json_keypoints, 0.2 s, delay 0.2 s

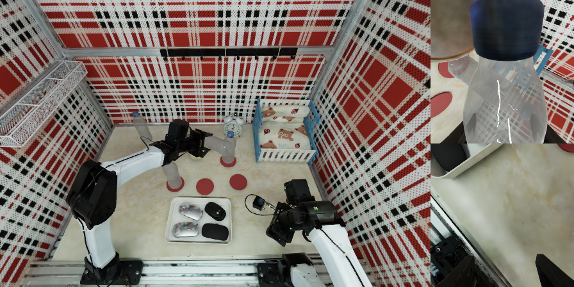R 137 -258 123, 16 22 -96, 85 -53 2, 65. L 470 -24 180, 53 -71 -47, 54 -14 83, 57. Camera -49 -60 796, 64 1 -77, 1 -100 0
{"right": {"points": [118.6, -284.6, 238.8, 101.1, -235.4, 122.6, 173.5, -280.8, 123.9]}, "left": {"points": [406.2, 60.9, 236.1, 490.9, -29.3, 211.9, 448.8, -18.5, 148.0]}}

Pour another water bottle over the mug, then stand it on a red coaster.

{"right": {"points": [118.8, -284.8, 239.0, 101.4, -235.6, 122.8, 173.7, -281.0, 124.1]}, "left": {"points": [405.8, 61.5, 238.6, 479.9, -26.0, 198.6, 459.6, -20.8, 167.4]}}
